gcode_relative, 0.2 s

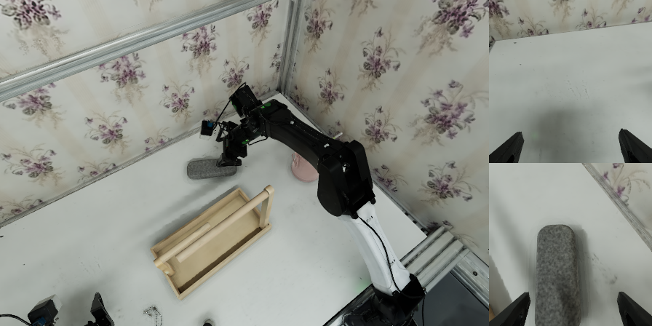R 585 -190 81, 36 55 -76, 86 -51 4, 89. L 389 295 96, 87 -7 -49, -11 -99 -5, 96. Camera 154 6 758, 44 -30 -85, -56 -83 0

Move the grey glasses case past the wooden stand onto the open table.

T1 G91 G1 X-1.1 Y-0.3 Z-0.3 A-0.1 B0.4 C0.1 S87.8
